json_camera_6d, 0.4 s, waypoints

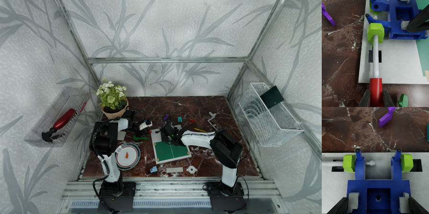R 56 193 938, -12 5 99, 98 -15 13, 78. L -96 183 967, 72 34 61, 22 72 -65, 16. Camera 902, -1 -64 -77
{"right": {"position": [0.056, 0.193, 0.938], "rotation": [-0.159, -0.987, 0.030, 0.979, -0.154, 0.131], "gripper": 0.078}, "left": {"position": [-0.096, 0.183, 0.967], "rotation": [0.662, -0.603, -0.445, 0.219, 0.724, -0.655], "gripper": 0.016}}

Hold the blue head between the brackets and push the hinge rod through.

{"right": {"position": [0.056, 0.193, 0.938], "rotation": [-0.159, -0.987, 0.030, 0.979, -0.153, 0.131], "gripper": 0.037}, "left": {"position": [-0.083, 0.179, 0.970], "rotation": [0.654, -0.608, -0.450, 0.218, 0.721, -0.657], "gripper": 0.000}}
